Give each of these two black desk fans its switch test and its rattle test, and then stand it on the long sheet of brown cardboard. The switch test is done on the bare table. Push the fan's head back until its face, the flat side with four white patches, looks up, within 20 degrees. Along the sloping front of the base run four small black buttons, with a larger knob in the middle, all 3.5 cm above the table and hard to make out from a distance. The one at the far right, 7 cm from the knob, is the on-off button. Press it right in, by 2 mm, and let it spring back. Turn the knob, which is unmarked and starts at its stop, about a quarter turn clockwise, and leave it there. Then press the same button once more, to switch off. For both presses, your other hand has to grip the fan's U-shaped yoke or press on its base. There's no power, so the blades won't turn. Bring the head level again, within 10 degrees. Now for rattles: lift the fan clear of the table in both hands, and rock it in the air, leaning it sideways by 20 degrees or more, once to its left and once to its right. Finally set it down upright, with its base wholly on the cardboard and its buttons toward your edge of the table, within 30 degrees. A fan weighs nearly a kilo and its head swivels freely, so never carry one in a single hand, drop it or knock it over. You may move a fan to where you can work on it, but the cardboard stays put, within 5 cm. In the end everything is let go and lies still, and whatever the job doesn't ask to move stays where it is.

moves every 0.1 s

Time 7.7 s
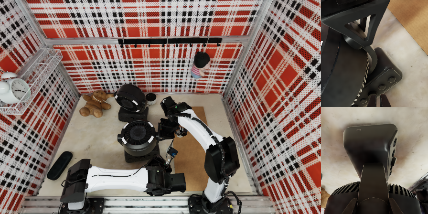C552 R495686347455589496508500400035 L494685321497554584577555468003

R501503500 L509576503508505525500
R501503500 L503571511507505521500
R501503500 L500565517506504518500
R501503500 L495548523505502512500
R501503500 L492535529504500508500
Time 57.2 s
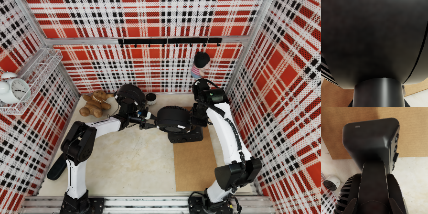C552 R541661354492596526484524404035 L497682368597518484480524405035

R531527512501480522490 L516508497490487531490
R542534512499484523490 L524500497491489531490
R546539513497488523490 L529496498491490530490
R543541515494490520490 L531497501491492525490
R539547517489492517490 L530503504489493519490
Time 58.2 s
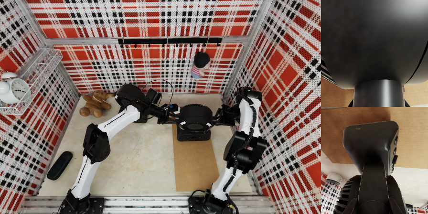C552 R570677365458589519489515402035 L520680372583555495485514402035

R500513495493501504490 L500493491494501498490
R499513496493501503490 L499493492494501498490
R499513496493501503490 L499493492494501498490
R499512496494501503490 L500493492495501498490
R500509497496501502490 L501491493497502497490
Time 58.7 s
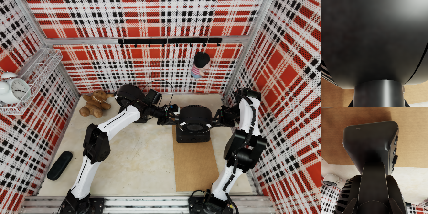C552 R570679364456589515489511401035 L520681371582557494486510402035

R501506499497501501490 L502490495498502497490
R501505499 L502489496499502496490
R501504499 L503489496500502496490
R501503500 L503488497500502496490
R501503500 L503488498501502496490
R501503500 L503488498501502496490
R501503500 L503489498501502496490
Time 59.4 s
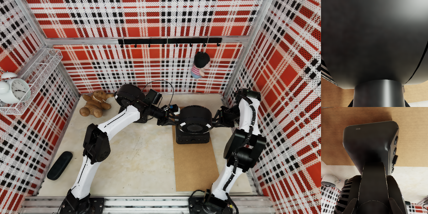C552 R570680364455588513489510401035 L519681370582557493486508401035

R501503500 L503489498501502496490
R501502500 L503490499501502496490
R500502501 L502490499502502497490
R500501502 L502491500503502497490
R500501502 L502491500503502497490
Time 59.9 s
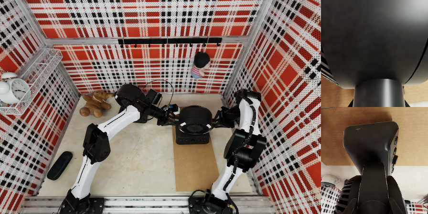C552 R570680363455588513488508401035 L520681369582556491486506401035

R501501502 L502491500503501497490
R501501502 L502492500503501497490
R502501502 L502492500503501498490
R502502501 L501493501502501498490
R502501500 L500494500
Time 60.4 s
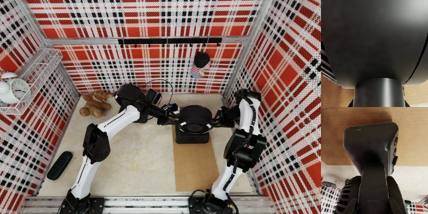C552 R570680364455588514488509401035 L520680370583555492486507401035

L500494500
L500495499
L500496499
L500496500
L500497500
R503505502498500501490 L503501503499500501490
R506509505497500502490 L505505506496500503490
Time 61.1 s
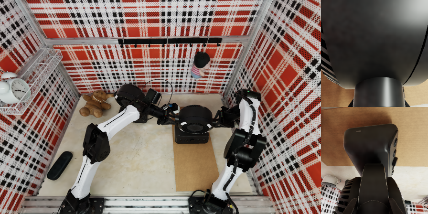C552 R570681364454588513488508401035 L520678370584554491486506401035

R507512507496500502490 L507509508496500503490
R507511506497501502490 L508521509495501504490
R506507501496502501490 L507533506495501505490
R505506498497502500490 L505536504495501505490
R504505498497502500490 L504536502496501505490
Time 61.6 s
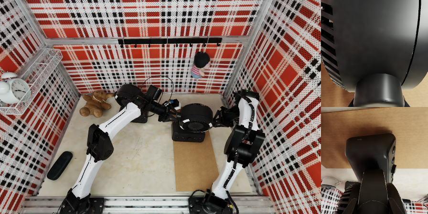C552 R571685367452587511489507401035 L521676372584554491486505401035

R503503498 L503535502496501504490
R503504499496502500490 L503537504495501504490
R503504501495502500490 L503538506494501504490
R503505502494502500490 L503539508493501504490
R502503502495502499490 L503537507493501504490
R501503499495502500490 L502538504494501505490
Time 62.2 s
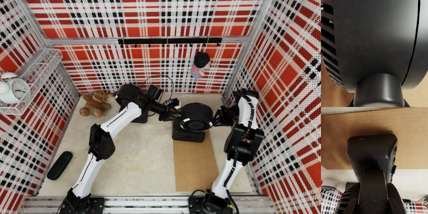C552 R572686368452587510489505401035 L522676374585552490486504401035

R501503497495502500490 L500537502494501506490
R502503497496502500490 L500537501494501506490
R501503497496502500490 L500537501494501506490
R501503497496502500490 L500537501494501506490
R501503497496502500490 L500536500495501506490
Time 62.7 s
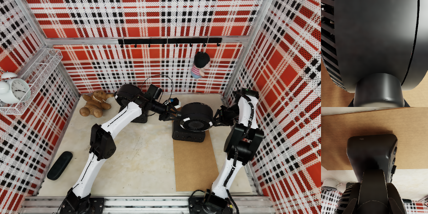C552 R572686369452587509488504401035 L522676375585551489486503401035

R501503496496501500490 L499536499495500507490
R500502496497501500490 L499535498496500507490
R500502496 L500534497496500508490
R500502495 L500533497496500508490
R501502495 L500531497496500508490
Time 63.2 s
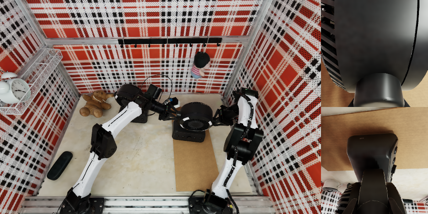C552 R572686369452587509487504401035 L522677376586550488484502401035

R500503495 L500531495497499508490
R500503495 L500530495497499508490
R500502495 L500530495497499509490
R501503495 L500529494497498509490
R501502495 L500529494497498509490
R500497496500499502490 L498517494499498511490
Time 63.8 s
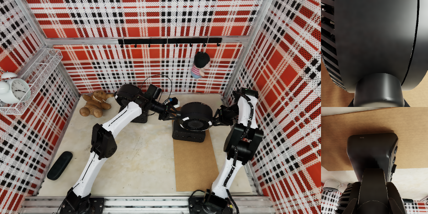C552 R572686369452587509487504401035 L522678376586549487484502401035

R499492496501499504490 L496504493502498514490
R498488494501498503490 L495502490502498513490
R497485492502498501490 L494501487503497510490
R494484491502497498490 L491505486503496507490
R494484489502497497490 L491507484503496506490
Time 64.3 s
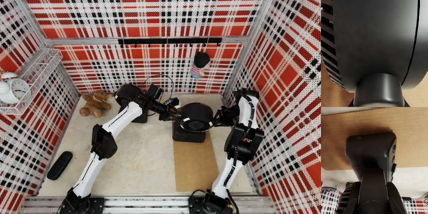C552 R572686367451587508488502401035 L522677374585552488485501401035

R495485490502498495490 L492510486503497504490
R497485492503498493490 L495513489503497502490
R499487496503499493490 L497516493503498501490
R500488498503499493490 L498519497503498501490
R500488499503500494490 L499516498503499502490
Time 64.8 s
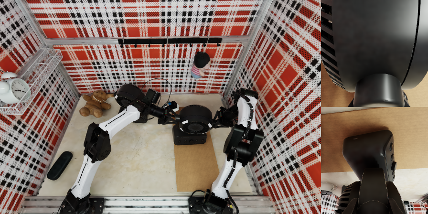C552 R571685365455589505489501401035 L521680371587548488486500401035

R499489500503499495490 L498517499503498503490
R499491501503499496490 L498517499503498505490
R499492501503499497490 L498519499503498505490
R499492501503499498490 L498518499503498506490
R499493501503499498490 L497520499502498506490
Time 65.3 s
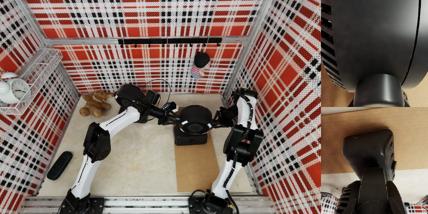C552 R571685365456590505489501401035 L521681371588546487486500401035

R499494502503499498490 L497522499502498506490
R499495502502499498490 L497525499502498507490
R499495502503499498490 L498524499502498507490
R499495501503499498490 L498523498502498507490
R499495501503499498490 L498523498502498507490
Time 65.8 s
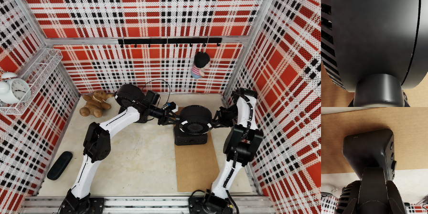C552 R571685365456590506489501401035 L521682372588545487486500401035

R499495501502499498490 L498523498502498507490
R499495501502499498490 L498523498502498507490
R499495501502499498490 L498523498502498508490
R499495501502499498490 L498523498502498508490
R500495501 L498522498502498508490
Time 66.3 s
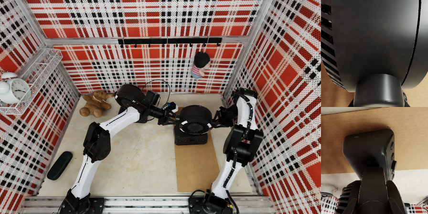C552 R571685366457590506489501401035 L521682372588545487486501401035

R501495501 L498522498502498508490
R501496501 L498521498502498508490
R500496501 L497520498502498507490
R499496501 L498517499502498506490
R499496501 L498515499501498506490
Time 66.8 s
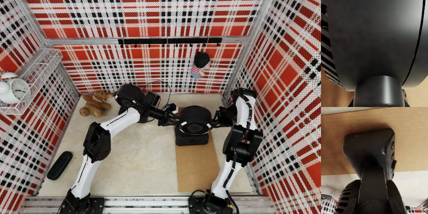C552 R571685365459591505489501401035 L521684371588546488486501401035

R499496501 L498513499501498506490
R499496501 L497513499501498506490
R499496499 L498502498502499504490
R500495498502500501490 L499494496502500502490
R500495497 L500488496502500501490
R500495497 L500486496
R500490495504500500490 L500480494504500500490
R499486493505500500490 L499474492505500500490
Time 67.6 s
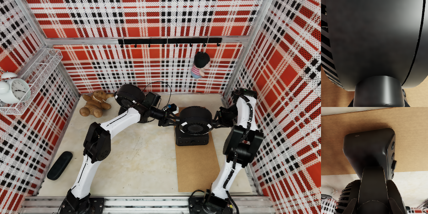C552 R572685365459591506489502401035 L521684371588547488486501401035

R499484493506500500490 L498473491506500500490
R498482494507499501490 L497472492507500500490
R497481497508499502490 L496470494508499499490
R495482500508499502490 L495470497508499498490
R494483502508500503490 L494470500507499497490
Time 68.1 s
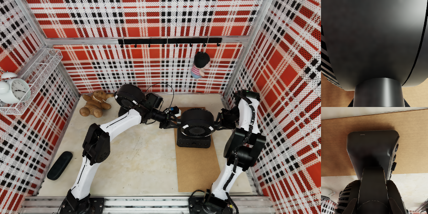C552 R573684361462592506490503401035 L523684367586550489486502401035

R494484504507500503490 L493470503507500496490
R494485505507500504490 L493470504506500496490
R493486506507500504490 L493470504506500496490
R493485506507500504490 L493470504506500496490
R493486506507500504490 L493471504506500496490
R494488505506500504490 L494473504505500496490
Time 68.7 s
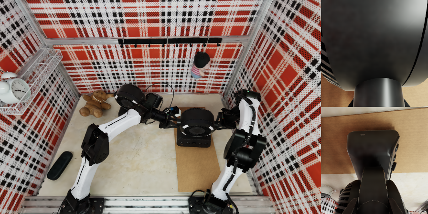C552 R573682361462592508490505401035 L522682366585551490486505401035

R495491505505501504490 L495477504504500496490
R496494505504501503490 L496480505503500496490
R498496505503501503490 L498483504502500496490
R499498504 L500485503501500496490
R500499504 L501486502501500496490
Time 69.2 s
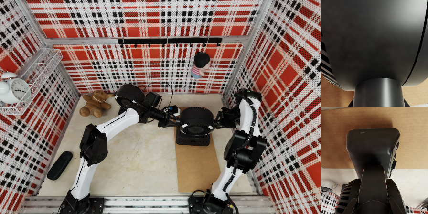C552 R571680361459591511490508401035 L521680367585551491485508401035

R501500503 L502487501500500496490
R501500503 L503488501500501496490
R502500503 L503489500500500496490
R502501503 L503489500500501496490
R502501502 L503489499500501497490
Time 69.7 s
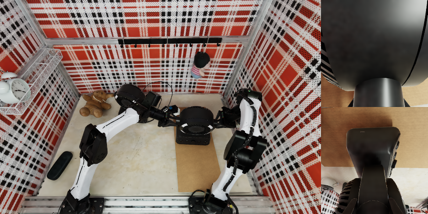C552 R571679362459590512490509401035 L521679367586551492486509401035

R501503501 L502490500499500497490
R501503500 L503491499499501497490
R506504499 L508493498499501499490
R511506497 L513494497500501501490
R513507497 L514496499
R515510497498500497490 L516504499
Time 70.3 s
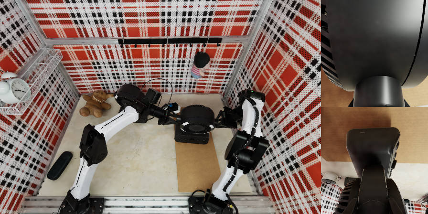C552 R571678361454587515489511401035 L521675367586550492485510402035

R513513499496500494490 L513517500498500500490
R510515501495500492490 L510525502496500500490
R509517502494500492490 L508530504496500500490
R509519503493500492490 L507535505495500499490
R508520504493500492490 L506539505494500500490
